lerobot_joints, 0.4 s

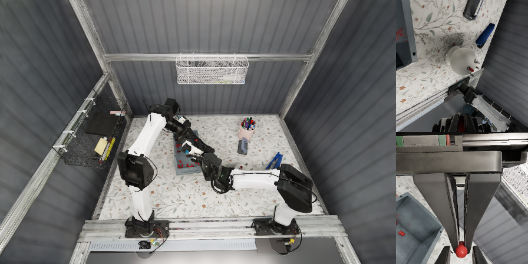R joints 62 98 58 38 47 -44, 324 61 254, 96 28 -5, 23 -66 71, 22. L joints -17 112 117 -83 48 -33, 343 73 259, -9 -76 -65, 23 -65 73, 8. Camera -139 62 887, 64 0 -77, -2 -100 -1
{"right_j1.pos": 62.4, "right_j2.pos": 98.0, "right_j3.pos": 58.3, "right_j4.pos": 37.6, "right_j5.pos": 46.7, "right_j6.pos": -44.4, "right_grip.pos": 22, "left_j1.pos": -16.7, "left_j2.pos": 111.6, "left_j3.pos": 116.6, "left_j4.pos": -82.7, "left_j5.pos": 48.4, "left_j6.pos": -33.3, "left_grip.pos": 8}

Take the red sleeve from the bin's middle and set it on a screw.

{"right_j1.pos": 63.1, "right_j2.pos": 97.2, "right_j3.pos": 57.5, "right_j4.pos": 37.6, "right_j5.pos": 47.2, "right_j6.pos": -44.4, "right_grip.pos": 22, "left_j1.pos": -16.7, "left_j2.pos": 111.6, "left_j3.pos": 116.6, "left_j4.pos": -82.7, "left_j5.pos": 48.3, "left_j6.pos": -33.3, "left_grip.pos": 4}
